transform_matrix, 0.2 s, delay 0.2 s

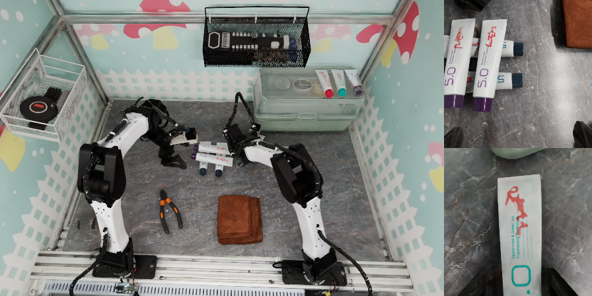R 457 -113 18, 55 -23 -80, -38 -93 1, 56. L 367 139 125, -6 -60 -80, -100 0 7, 93. Camera -167 -17 970, 56 2 -83, 3 -100 0
right matrix: 0.743 -0.380 0.552 0.457 -0.299 -0.925 -0.235 -0.113 0.599 0.009 -0.800 0.018; gripper: 0.056
left matrix: 0.038 -0.998 -0.058 0.367 -0.803 0.004 -0.596 0.139 0.594 0.070 -0.801 0.125; gripper: 0.093

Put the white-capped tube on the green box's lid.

right matrix: 0.748 -0.381 0.543 0.457 -0.301 -0.924 -0.234 -0.117 0.591 0.012 -0.807 0.010
left matrix: 0.041 -0.997 -0.058 0.367 -0.803 0.002 -0.596 0.139 0.594 0.072 -0.801 0.125; gripper: 0.094
